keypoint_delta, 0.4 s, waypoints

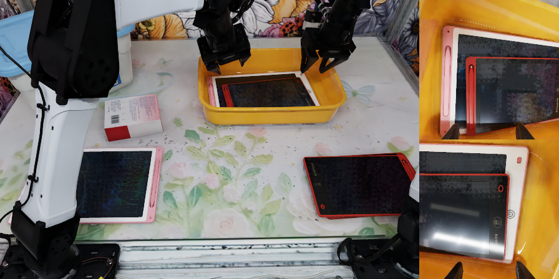R 247 439 623, -16 98 13, 98 14 15, 49. L 43 420 607, 22 90 37, 95 -29 14, 51. Camera 547, -1 75 67, 100 1 0

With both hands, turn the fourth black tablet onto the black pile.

R501491504491495509499499511 L506507499490504497497498498
